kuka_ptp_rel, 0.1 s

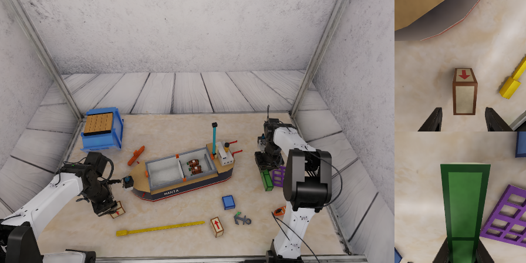R joints -4 111 82 -61 0 -8, 357 -335 59, 1 0 -100, 5 -100 0, 26. L joints -7 75 49 -60 6 53, 210 264 77, 6 -11 -99, -87 -50 0, 49. Camera -136 -49 865, 66 -1 -75, -2 -100 -1

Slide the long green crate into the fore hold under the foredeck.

R: PTP_REL {A1 1.02, A2 -1.64, A3 -0.91, A4 -0.97, A5 0.10, A6 -0.46}
R: GRIP(15.5)
L: PTP_REL {A1 0.61, A2 -0.28, A3 0.42, A4 -0.22, A5 -0.09, A6 -0.41}
L: GRIP(49.6)
